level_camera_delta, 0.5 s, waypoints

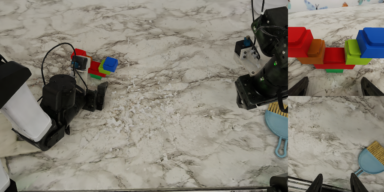R 248 570 336, -5 99 15, 95 0 30, 48. L -149 673 454, 27 42 86, 95 0 -30, 82. Camera 697, 0 86 52, 100 0 0

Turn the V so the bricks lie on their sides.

R500500500500500500499 L502507512500501500501
